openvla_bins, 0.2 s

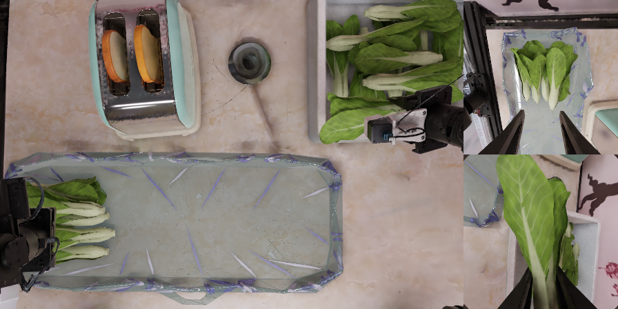R 287 -79 760, -39 -29 88, -10 -93 -35, 32. L -341 142 784, -17 5 98, -1 -100 5, 55. Camera 953, -3 -4 -100

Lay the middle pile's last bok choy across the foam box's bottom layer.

154 112 140 124 128 131 72 128 128 128 128 128 128 150
